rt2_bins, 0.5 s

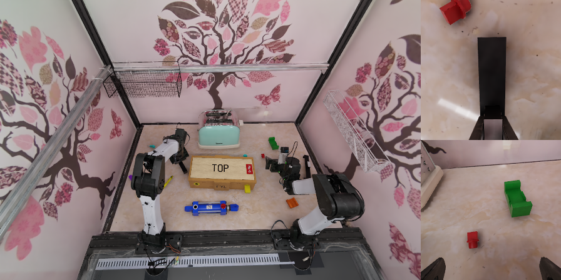R 394 -299 75, 91 4 -41, 1 -100 -8, 92. L 420 250 43, 24 11 -97, 49 -87 2, 14. Camera -128 71 888, 64 -1 -77, -2 -100 -1

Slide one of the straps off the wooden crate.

0 128 128 128 128 128 128 0 128 128 128 128 128 128 255
